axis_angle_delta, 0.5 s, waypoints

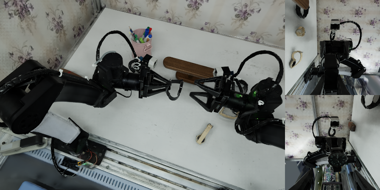R 258 -33 193, 2 100 -1, -2 -1 -100, 67. L 246 57 186, 22 -98 -3, 4 -2 100, 20. Camera -100 14 714, 47 17 -87, 33 -94 -1

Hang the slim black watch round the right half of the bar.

right position: 0.0 0.0 0.0; rotation: 0.87 -0.49 0.11 0.4; gripper: 6.8
left position: -0.1 -0.1 0.5; rotation: -0.47 -0.88 -0.09 1.5; gripper: 1.6
